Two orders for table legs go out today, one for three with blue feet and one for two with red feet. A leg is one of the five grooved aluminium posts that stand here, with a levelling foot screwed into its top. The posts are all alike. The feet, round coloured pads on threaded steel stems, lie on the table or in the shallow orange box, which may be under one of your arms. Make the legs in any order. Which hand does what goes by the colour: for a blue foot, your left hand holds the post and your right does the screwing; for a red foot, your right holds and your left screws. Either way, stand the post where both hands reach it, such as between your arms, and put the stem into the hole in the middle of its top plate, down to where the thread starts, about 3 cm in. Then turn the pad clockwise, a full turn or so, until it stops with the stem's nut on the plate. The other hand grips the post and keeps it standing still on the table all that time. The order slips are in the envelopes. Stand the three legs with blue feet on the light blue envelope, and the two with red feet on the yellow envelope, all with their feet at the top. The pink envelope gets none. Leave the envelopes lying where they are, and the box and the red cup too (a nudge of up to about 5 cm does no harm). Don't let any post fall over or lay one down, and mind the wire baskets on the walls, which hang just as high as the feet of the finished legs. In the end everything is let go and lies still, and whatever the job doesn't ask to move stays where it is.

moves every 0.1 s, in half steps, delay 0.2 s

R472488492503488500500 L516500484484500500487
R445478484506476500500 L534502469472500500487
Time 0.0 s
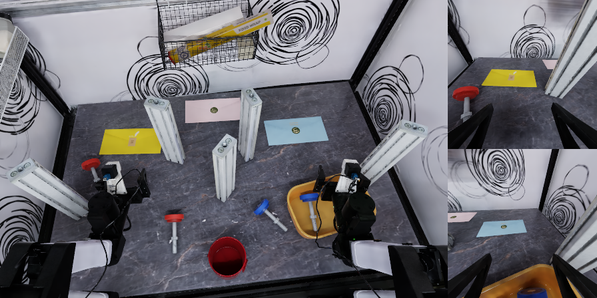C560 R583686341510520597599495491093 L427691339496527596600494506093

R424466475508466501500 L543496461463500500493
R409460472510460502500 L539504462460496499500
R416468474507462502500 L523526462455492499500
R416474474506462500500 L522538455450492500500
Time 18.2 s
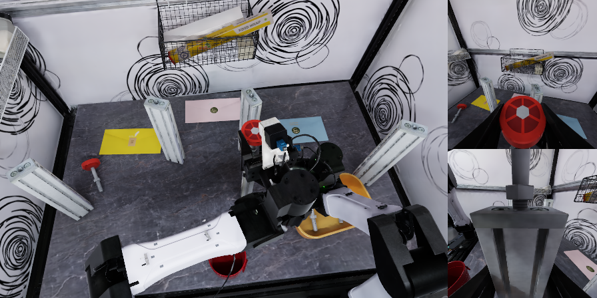C560 R514658330400497509509498600061 L515621332464501593593496536058

R500508500 L497508500496502508490
R500508500 L497508500496502508490
R499508498 L499508498496502508490
R499508498 L499508498496502508490
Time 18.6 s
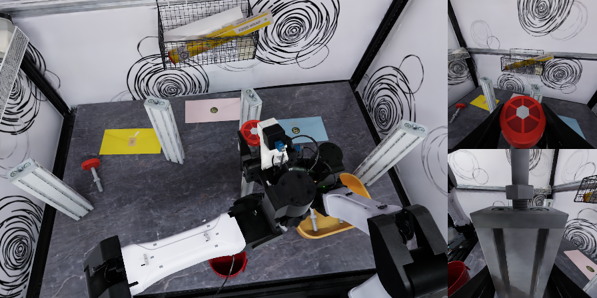C560 R514658330400497509509498600061 L515621332465501594593495535058

R500508500 L499508498496500508490
R500508500 L497508500496500508490
R500508500 L499508498497498505490
R500508500 L497508500497498505490
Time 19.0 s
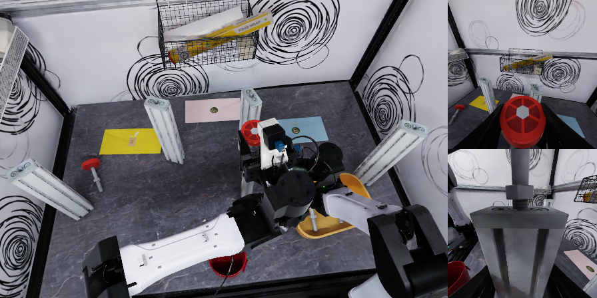C560 R514658330400497509509498600061 L515621332466501594594495534058

R500508500 L499506498497498505490
R500508500 L497506500497498505490
R500508500 L500506500497496505490
R500508500 L498506501497496505490
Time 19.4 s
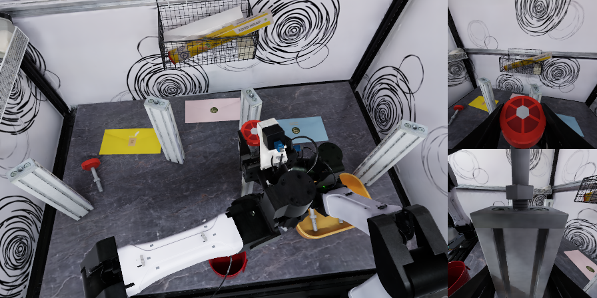C560 R513658329400497509509498600061 L515621332467501595594495533058

R500508500 L500506500498496504490
R500508500 L500506500498496504490
R500508500 L500506500500496506490
R500508500 L498506501498496504490
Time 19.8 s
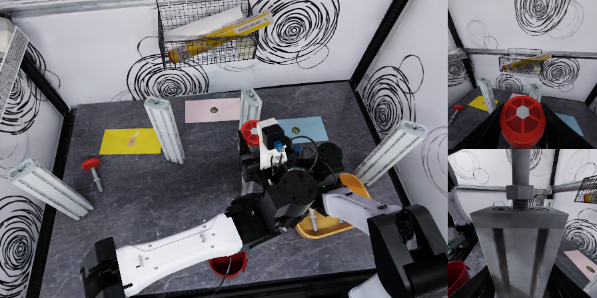C560 R513658329400497509509498600061 L515621332468501595595495532058

R500508500 L498506501498496504490
R500508500 L499506498
R500508500 L499506498
R500508500 L510504502500512503490
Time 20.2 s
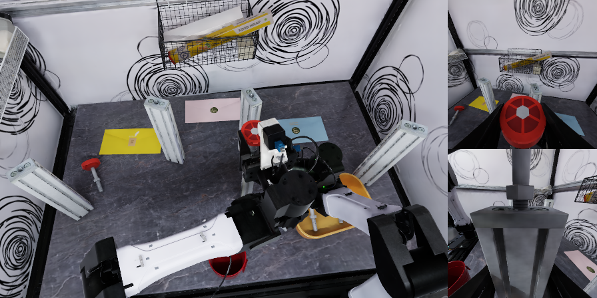C560 R513658329400497509509498600061 L515621332468501595595497532058

R500508500 L521504506500530503490
R500508500 L522504505500546503490
R500508500 L524502501500558503490
R500508500 L524502501501564502490
R500508500 L523502499500566500490
R501508502 L524500498500566500490
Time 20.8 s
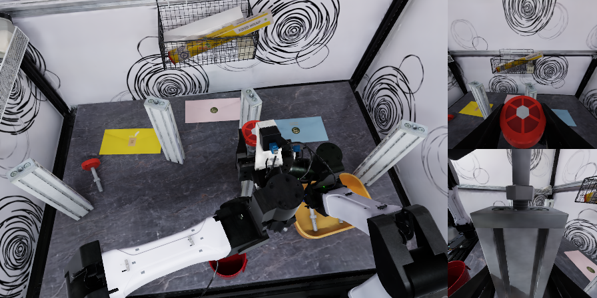C560 R513658329400497509509497600061 L516621332480501598598498520058

R501508502 L523500496500566500490
R501508502 L522500495500568500490
R501508502 L522502492500570500490
R501508502 L521502490500570500490
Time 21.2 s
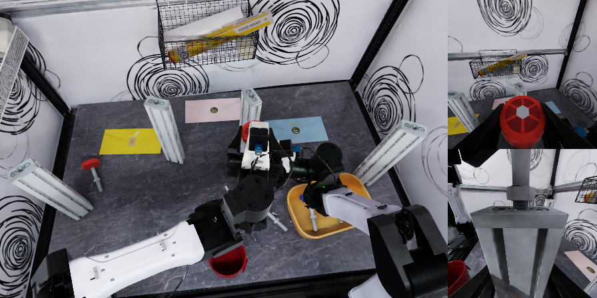C560 R513658329400497509509497600061 L517621332511500599599499489058

R500508500 L519502489500568500490
R500508500 L518500487499568498490
R500508497 L517500483499570498490
R500508497 L516500479499570498490
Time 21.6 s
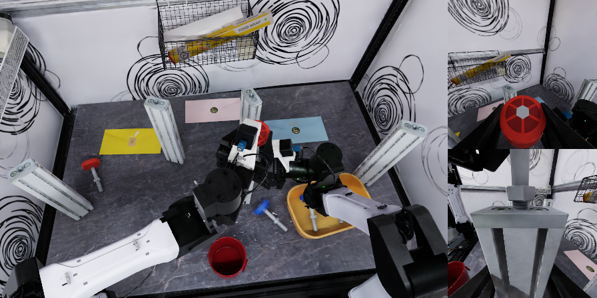C560 R513658330401497510510498600061 L518621332538500592592500462058

R500506494 L515500474499572498490
R500506494 L514502473497572500490
R499506493 L511502470499572498490
R501506492500494500490 L510502468499572498490
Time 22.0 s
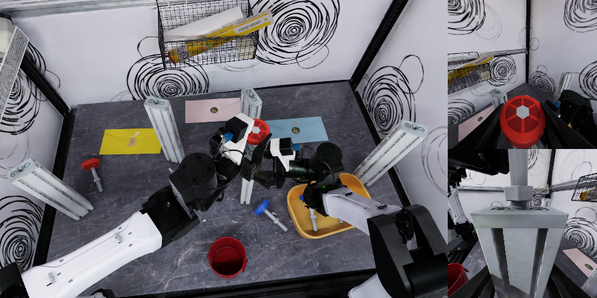C560 R513658331401497512512500599061 L519621333562500578578500438058

R501506492500494500490 L509502467499570498490
R501506492500494500490 L507502465499570498490
R500506494 L507502468497570500490
R500506494 L506502469498572501490
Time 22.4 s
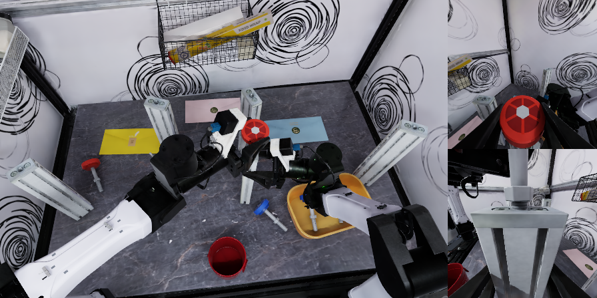C560 R513658330401497511511499599061 L519621332580500560560500420058

R500506494 L504502468498572501490
R501506492 L502502465498572501490
R501506492502494499490 L500502463498572501490
R501506492502494499490 L498502463498572501490
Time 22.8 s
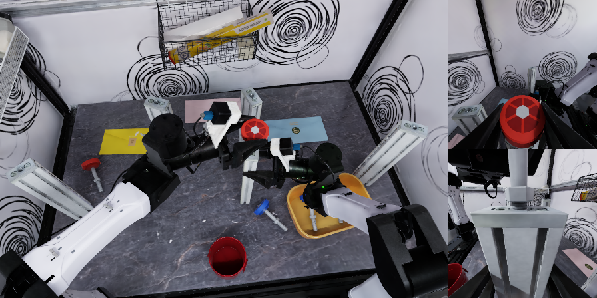C560 R513658331401496512512500599061 L519621331595501532532500405058

R501506492502494499490 L495502463498572501490
R501506492502494499490 L495504463500572500490
R501506492502494499490 L492504462500572500490
R501506492502494499490 L491504468500568500490
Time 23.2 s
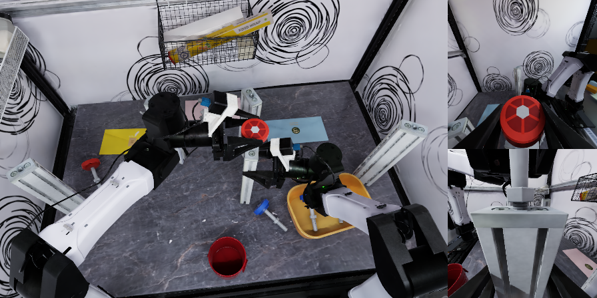C560 R513658331401496512512500599061 L519621330600501508508499400058

R501506492502494499490 L494504474500562500490
R501506492502494499490 L495504481502556499490
R499506490502494499490 L495504481502542499490
R499506490502494499490 L492504481502530499490
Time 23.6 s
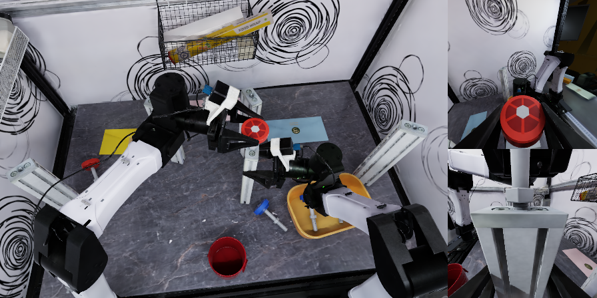C560 R514658331401496512512500599061 L520621330597501477478498403058

R499506490502494499490 L492504481502520499490
R499506490502494499490 L493504482502516499490
R499506490502494499490 L493504482502516499490
R499506490502494499490 L493504482502516499490
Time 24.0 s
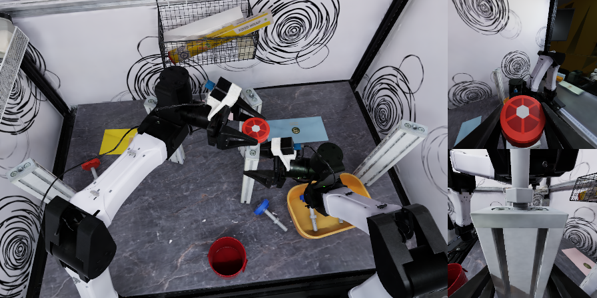C560 R514658331401496512512500599061 L520621330595501470470498405058

R499506490502494499490 L493504485502514499490
R498506491500494500490 L493504485503514500490
R498506491500494500490 L493504485501514502490
R498506491 L494504487501512502490
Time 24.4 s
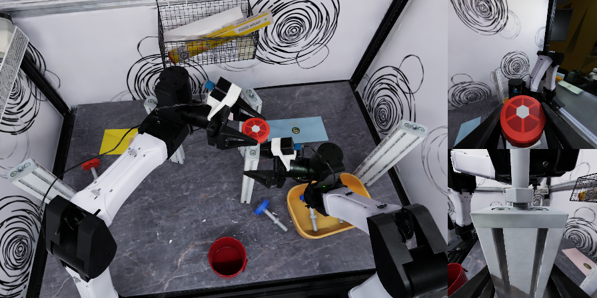C560 R514658331401496512512499599061 L520621330595501468468499405058

R499506493 L494504487500510500490
R499506493 L494504487500510500490
R499508493 L494504490500508500490
R499506493 L494504490500508500490
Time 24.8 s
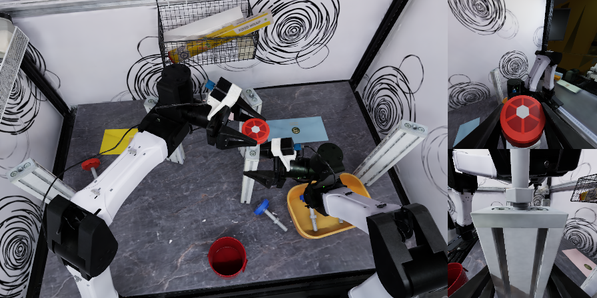C560 R514658331401496511511499599061 L520621329594501466466499406058

R500506494 L495504491500506500490
R500508494 L496504493
R499508496 L496504493
R499506496 L496504495
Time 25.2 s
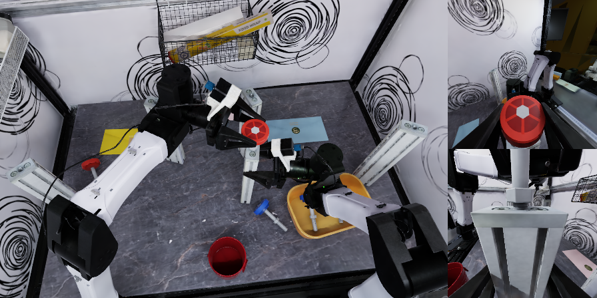C560 R514658330401496511511498599061 L519621329594501465465500406058

R499508496 L496486495
R499508496 L496470495
R499508496 L496470495497504500536
R500508497 L496470493500502500536
R500508497 L495470491502502499526
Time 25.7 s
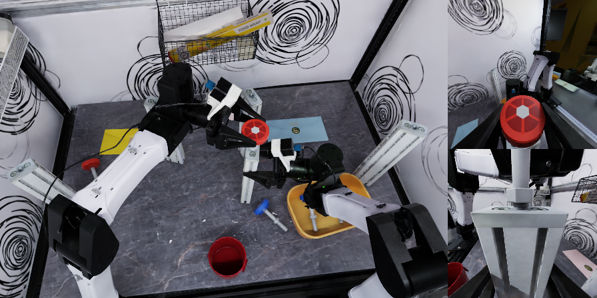C560 R514658330401496511511498599061 L519621329593501464464499407062

R499508496 L494466490
R499508496 L494462490507502496500
R499508496 L494462490509502495500
R500506497 L498466501507484496500
